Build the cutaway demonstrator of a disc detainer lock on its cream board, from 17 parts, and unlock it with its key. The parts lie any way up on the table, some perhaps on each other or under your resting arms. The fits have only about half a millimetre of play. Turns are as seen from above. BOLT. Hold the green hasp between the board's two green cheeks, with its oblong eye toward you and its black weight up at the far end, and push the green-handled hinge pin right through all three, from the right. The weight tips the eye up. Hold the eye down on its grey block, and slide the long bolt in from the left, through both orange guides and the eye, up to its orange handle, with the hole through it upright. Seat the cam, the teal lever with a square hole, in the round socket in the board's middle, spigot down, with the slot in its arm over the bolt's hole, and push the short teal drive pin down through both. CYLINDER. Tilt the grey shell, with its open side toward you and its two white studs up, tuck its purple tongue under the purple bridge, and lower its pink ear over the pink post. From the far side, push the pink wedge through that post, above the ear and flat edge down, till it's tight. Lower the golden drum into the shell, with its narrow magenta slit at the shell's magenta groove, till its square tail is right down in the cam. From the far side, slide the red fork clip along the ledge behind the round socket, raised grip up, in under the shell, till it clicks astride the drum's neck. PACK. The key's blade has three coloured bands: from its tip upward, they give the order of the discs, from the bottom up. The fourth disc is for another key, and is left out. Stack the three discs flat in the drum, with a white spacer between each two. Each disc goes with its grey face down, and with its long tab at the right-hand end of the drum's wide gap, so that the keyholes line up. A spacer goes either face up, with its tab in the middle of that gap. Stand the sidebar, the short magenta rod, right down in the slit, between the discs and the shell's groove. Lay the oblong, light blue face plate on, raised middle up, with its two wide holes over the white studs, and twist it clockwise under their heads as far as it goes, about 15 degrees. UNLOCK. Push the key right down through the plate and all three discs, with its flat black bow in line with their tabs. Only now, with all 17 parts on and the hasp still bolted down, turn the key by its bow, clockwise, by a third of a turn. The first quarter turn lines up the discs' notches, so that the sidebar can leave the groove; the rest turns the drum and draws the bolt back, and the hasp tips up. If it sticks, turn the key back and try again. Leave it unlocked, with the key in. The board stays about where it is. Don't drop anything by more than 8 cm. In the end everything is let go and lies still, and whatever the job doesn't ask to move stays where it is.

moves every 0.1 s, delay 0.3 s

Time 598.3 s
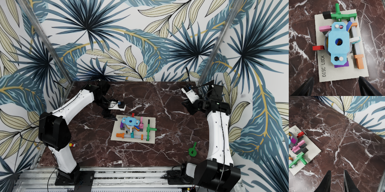C552 R556655360459566563580492560022 L458687356552585491482501402073

R513473475496512501500 L462508497509501512500
R512477474497512500500 L462509496508501513495
R511482473497513500500 L461512493507501514495
R514481471497515500500 L455514490507500515500
R510482477499512500500 L465510492506501512500
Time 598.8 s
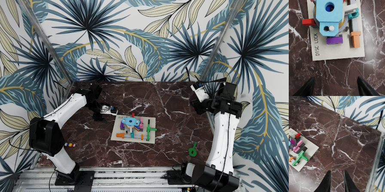C552 R563645353470569566588494547022 L443691354539592498485504401068

R509496477498512501500 L465508492506502513500
R509511476496513502500 L463510490505502514500
R512522473494515502500 L456513485505501516500
R509517480495511502500 L465510488504501512500
R509520486497510501500 L466509488504502513492
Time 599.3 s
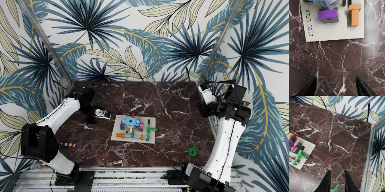C552 R568642346481571568594494533022 L430694350526597504488507401064

R510525489499510500500 L464510486503502514492
R512532489500511499500 L458513481502501516495
R511518493502508498500 L467509485502501513500
R509518494502507498500 L468508484502502513495
R506523494501506500500 L467509482501502514500
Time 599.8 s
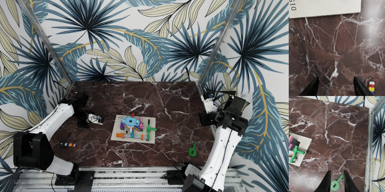C552 R572653338488575565598498520022 L416698345511599507490508401056

R504535489498506502500 L462512477500501516500
R503526491499505502500 L468510481500501514500
R503511497501504500500 L468510479499501515500
R502499501502502499500 L466510477499501515500
R502495502503501498500 L465511474498501516500
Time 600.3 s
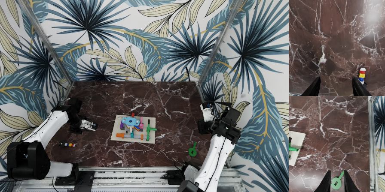C552 R574667333492578563599501512022 L404701337496600508492507401052

R501495501 L470508478498502514500
R500496500 L476508481498502512491
R500496500 L481508483498502510491
R499497500 L484508483497501508500
L486507485497502507500
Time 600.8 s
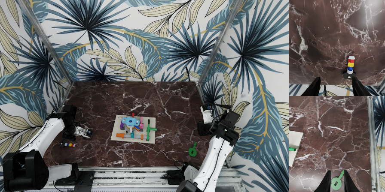C552 R575669333493577563599500510022 L393703329481598506494505400049

L488506487497502506500
L490506487497502505500
L491506488498502505500
L491506488498502505500
L491506488497502505500
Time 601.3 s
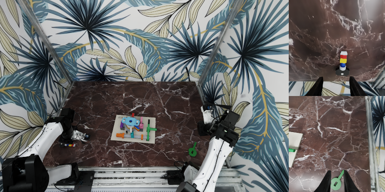C552 R575668333495577564600499509022 L389705324476597504496503400043

L492505491497502504500
L494505493497502504500
L495505494498502503500
L496505494498503503500
L496504495498503503500
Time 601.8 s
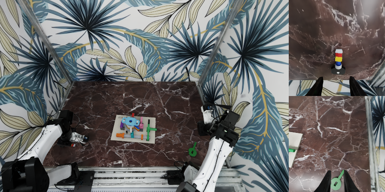C552 R575668333495577564600500509022 L387706322473596503497502400043

L497504495498503503500
L497503496498502502500
L498502498
hold
hold
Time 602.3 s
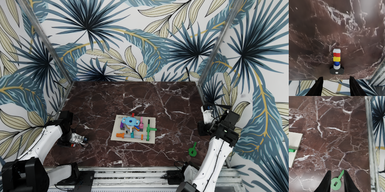C552 R575668333495577564600500509022 L386707321471596502495501400043

hold
hold
L502502499499500499507
L503505498498500498507
L500518500
L498527503
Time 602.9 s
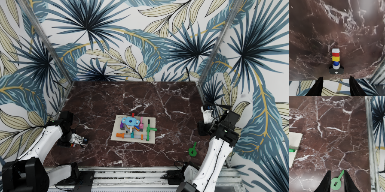C552 R575668333495577564600500509022 L385707320470596502494500400044

L497531505
L497525509502501499500
L496519511504502499500
L496515509503501499500
L498511508
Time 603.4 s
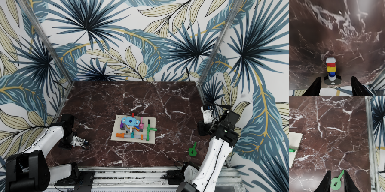C552 R575668333495577564600500509022 L384715319471596498494496400049

L500510505
L500509502
L500510499499500498500
L500509499
L500505501500500499500
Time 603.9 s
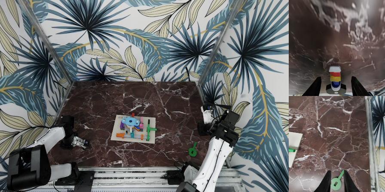C552 R575668333495577564600500509022 L383720321470596501494499400049

L499500503502500500500
L500500502
hold
hold
L502500501
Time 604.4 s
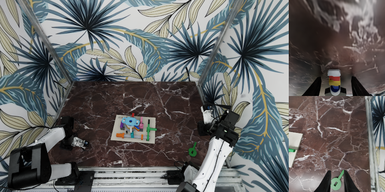C552 R575668333495577564600500509022 L382721321470595501494499400049

L502500501
hold
R501499515 L502500501500501499460
R501498530500501500500 L502500501500501500460
R502495542501503499500 L503500501500501500477
R507495537501505499500 L502500501500501500491
R504494537503506498500 L502500501500501500491
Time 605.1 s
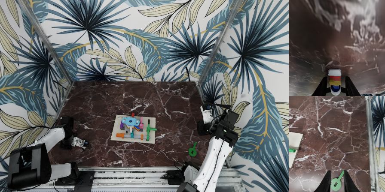C552 R574668335494576564599499511022 L382721321470595501494500400023

R499493538504506498500 L502500501500501500491
R492493544504504499500
R496495537504505499500
R494496536504505499500
R489495536505505500500
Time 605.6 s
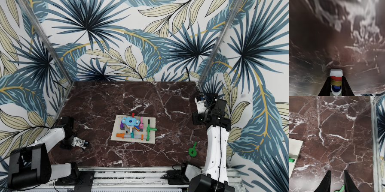C552 R570669349492578562599500512022 L382721321470595502494500400017

R482496540505504500500
R487496534505504500500
R486496532505504501500 L500487501
R483495533506505501500 L501475502501499499490
R476495536506504501500 L501463503
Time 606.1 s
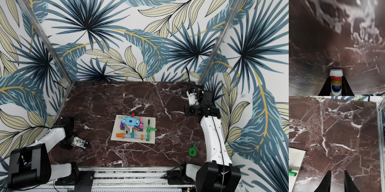C552 R563671362491577563599500514022 L382721321470595502493500400017

R480496531505504501500 L501465504
R480496529506504502500 L505477504501494497490
R478495528506505502500 L510487504501490494490
R470496530507504503500 L513490509503487492490
R476496527506504502500 L511492510504488493490
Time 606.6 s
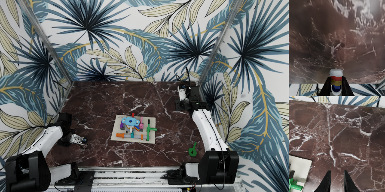C552 R552673372490576564599501514022 L382712323470595505493503400017

R476496524506504503500 L511493514506487492490
R473495523507505503500 L512494516507487492490
R466495524507504504500 L514493521508486491490
R472495521507504503500 L512493520507488492490
R473497516507506504500 L512493520507487492490
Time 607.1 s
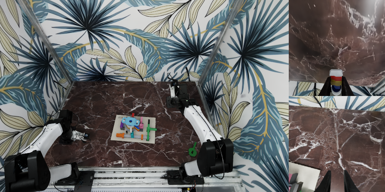C552 R540675379487573567599504515022 L386709326476597506505507400017

R471498510507507504500 L513494521507486491490
R464501507507507504500 L516493523508485490490
R472506506505507503500 L513494521507487491490
R478501499506509504500 L514493521507487491490
R480493492509512505500 L515493522506486490490
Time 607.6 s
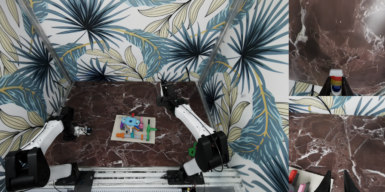C552 R524675382484569571599507515022 L391708331484598509520513403017

R476484486512512506500 L517492524507485489490
R482480489512511506500 L515493522506487490490
R490472487514513509500 L516493521506487490490
R494471483514514510500 L517492522506486489490
R491471474514513511500 L519491525506485488490
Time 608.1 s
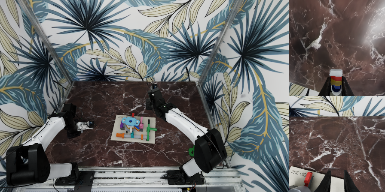C552 R509676378484563576599510513022 L396707336492599512535515408017

R494475481512511509500 L516491523506487490490
R499476480512512511500 L518491523505486489490
R502478477512513513500 L520491523505485487490
R500479472512512514500 L521491525504484486490
R496477470514512519500 L525489527504482484490
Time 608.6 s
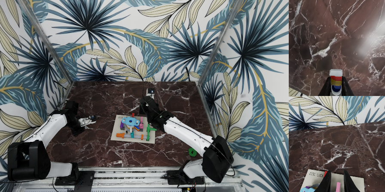C552 R501667368483550585598519508022 L402706341500599515550513414017

R495478471515513523500 L530488529504480482490
R488492475514511525506 L532487529503479481490
R482501481513510526506 L533486529502479481490
R486503491510509522500 L526488525501483484490
R487511494508507519507 L524489522501485485490
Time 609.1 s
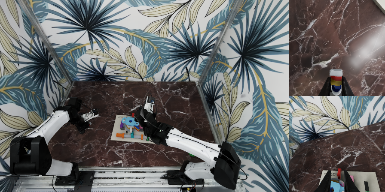C552 R495661355480535592593537506024 L410704347511598518567506426017

R489518494507506517507 L522489520501486486490
R488528490505504515500 L523489521500486486490
R491523492504503512500 L520489520501489488490
R496510497504504510500 L525487522500486485490
R500499500504504509500 L530486523498484483490
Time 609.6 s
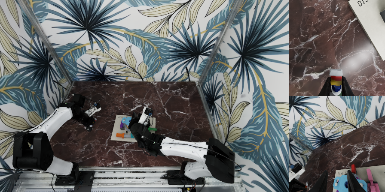C552 R487668348477522595584554507034 L419702352523596519580493440017

R503497502503504507500 L536483526496482480490
R504501501502504503500 L539482526495481478490
R505504501501504501500 L540482524493480478490
R505506501500503500500 L540482522492480478490
R505506501500503499500 L540481522490481478490
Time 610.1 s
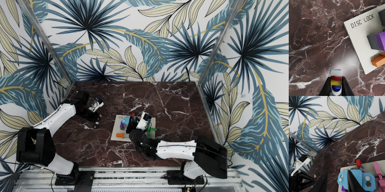C552 R484672346475517595578562509034 L428699357534592519587478455017

R505506501500503499500 L540481521489481478490
R504505501 L540480519488482478490
R503504501 L541480517487483478490
R502501501 L541479516486484479490
L541479516485484479490
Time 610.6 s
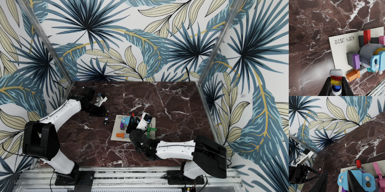C552 R484673346477516596577563508034 L441695362549586516587454480017

L541478514484485480490
L540478512483486480490
L540478511481487480490
L540478510481487481490
L539478509479488481490
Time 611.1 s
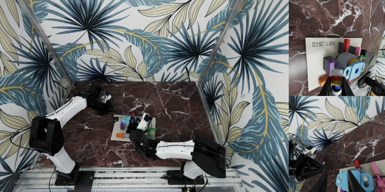C552 R485673346478516596578563507034 L455690364563577511577437508017

L537478507480490483490
L528481507485493486490
L524483506487494488490
L522484506488495489490
L522485506489496489490
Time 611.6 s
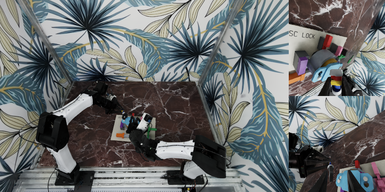C552 R485673346478516596578563507034 L468685365574567503562430535017

L520486506491497490490
L516487506493498491490
L515488506494498492490
L515489506494498492490
L515491504493499492490
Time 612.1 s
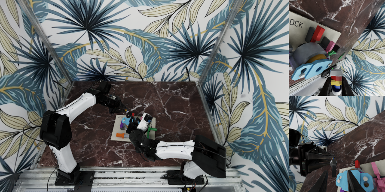C552 R485673346478516596578563507034 L473683364579562498555433550017

L516491504493499492490
L513491505495500493490
L510491506498500494490
L508490507500500494490
L507492507501501495490
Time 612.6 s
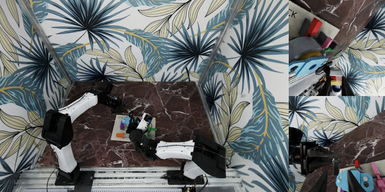C552 R485673346478516596578563507034 L477682364581558494550436558017

L506492507501501495490
L506492507501501495490
L505493505501501496490
L503496503
L502498502
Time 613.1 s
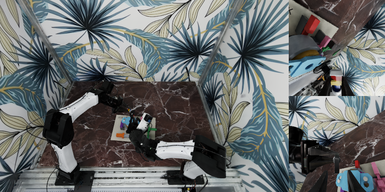C552 R485673346478516596578563507034 L478681364582557493549436559017

hold
hold
hold
hold
hold
